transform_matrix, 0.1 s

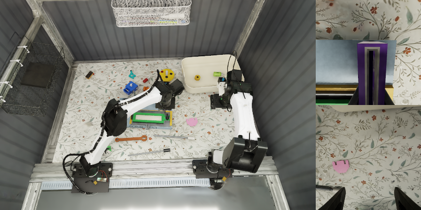R 263 -346 176, 30 0 -95, 0 -100 0, 73. L 325 -81 68, 25 -3 -97, -9 -100 0, 22. Camera -182 -48 959, 50 1 -86, -3 -100 -3
right matrix: 0.954 0.000 0.299 0.263 -0.001 -1.000 0.004 -0.346 0.299 -0.004 -0.954 0.176; gripper: 0.073
left matrix: 0.963 -0.087 0.254 0.325 -0.083 -0.996 -0.026 -0.081 0.256 0.004 -0.967 0.068; gripper: 0.022

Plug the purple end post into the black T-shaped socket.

right matrix: 0.954 0.001 0.299 0.263 -0.001 -1.000 0.004 -0.346 0.299 -0.004 -0.954 0.176; gripper: 0.074
left matrix: 0.963 -0.087 0.256 0.325 -0.084 -0.996 -0.022 -0.081 0.257 0.000 -0.966 0.061; gripper: 0.000
